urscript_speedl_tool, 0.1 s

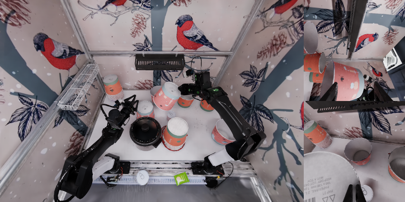R 184 504 550, -46 54 71, 89 29 35, 4. L -107 538 485, 50 -17 85, -20 -98 -8, 50. Camera 849, 0 75 66, 100 0 0

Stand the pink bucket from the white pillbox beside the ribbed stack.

speedl(in_tool([-0.011, -0.086, 0.062, 0.65, -0.02, 0.88]), a=5) # right
rq_move(254) # right
speedl(in_tool([0.000, 0.000, 0.000, 0.00, 0.00, 0.00]), a=5) # left
rq_move(113) # left
